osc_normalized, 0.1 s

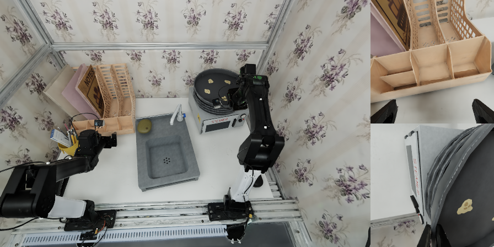R 414 -341 258, 44 8 -90, 88 14 45, 5. L 385 292 107, 89 1 -45, -4 -99 -10, 88. Camera -151 -71 844, 62 -6 -78, -7 -100 2

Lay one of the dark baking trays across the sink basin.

[-0.066, 0.048, -0.003, 0.000, 0.008, 0.022, 1.00, 0.000, 0.000, 0.000, 0.000, 0.000, 0.000, -1.00]
